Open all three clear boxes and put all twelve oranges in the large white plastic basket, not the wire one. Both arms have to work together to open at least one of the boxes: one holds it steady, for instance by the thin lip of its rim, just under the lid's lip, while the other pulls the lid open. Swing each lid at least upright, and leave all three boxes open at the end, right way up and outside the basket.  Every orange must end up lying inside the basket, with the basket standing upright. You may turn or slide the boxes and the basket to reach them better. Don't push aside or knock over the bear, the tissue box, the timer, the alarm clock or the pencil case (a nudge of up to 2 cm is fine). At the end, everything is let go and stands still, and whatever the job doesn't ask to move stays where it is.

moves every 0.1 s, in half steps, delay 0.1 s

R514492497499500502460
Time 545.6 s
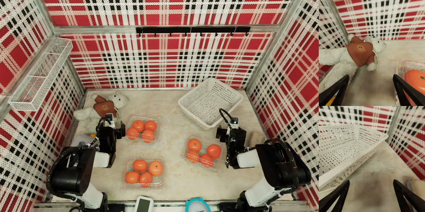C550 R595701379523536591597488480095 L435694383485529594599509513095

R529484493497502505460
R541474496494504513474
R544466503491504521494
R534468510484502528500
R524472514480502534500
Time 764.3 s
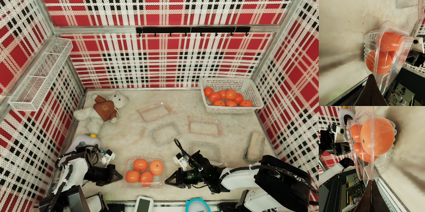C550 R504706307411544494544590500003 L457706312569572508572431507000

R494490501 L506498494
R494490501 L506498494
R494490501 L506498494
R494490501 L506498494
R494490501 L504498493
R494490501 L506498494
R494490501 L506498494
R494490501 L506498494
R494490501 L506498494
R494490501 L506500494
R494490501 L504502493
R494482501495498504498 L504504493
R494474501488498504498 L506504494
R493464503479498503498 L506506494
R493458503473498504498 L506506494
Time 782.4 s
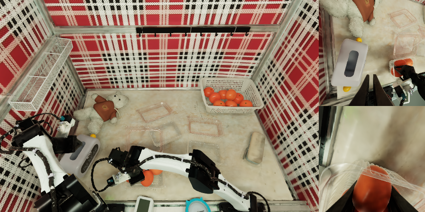C550 R466714316488599503454492588054 L414671337529585545596471493011

R502504501499500497487
R502504501499500497487
hold
hold
hold
hold
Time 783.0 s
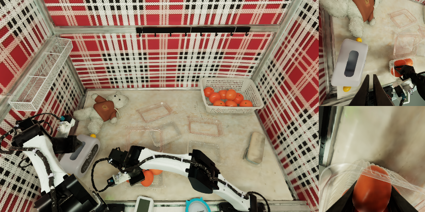C550 R466714316489599503453493588054 L414671337529585545596471493011

hold
hold
hold
R502476501
R504452501
R507410500
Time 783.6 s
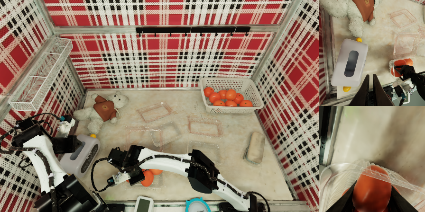C550 R466713317490599502453493588054 L414671337529585545596471493011

R512380496
R534368510502506504490
R561376524502512504490
R597400545501520498490
R610390563503526502490
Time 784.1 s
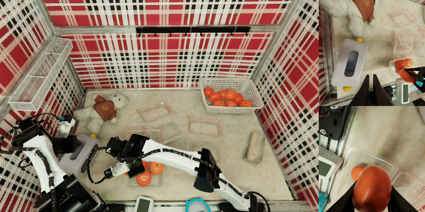C550 R469694320487599504456491589054 L414671337529585545596471493011

R600398563506526506490
R586414555507524507490
R576436545507520504490
R556456527503516502490
R554458531505516503490
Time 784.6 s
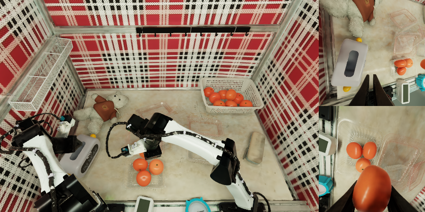C550 R487680334487599506472490595054 L414671337529585545596471493011

R561454538507518504490
R572446547508520506490
R557448537510516507490
R556448539510514507490
R557454540510514507490
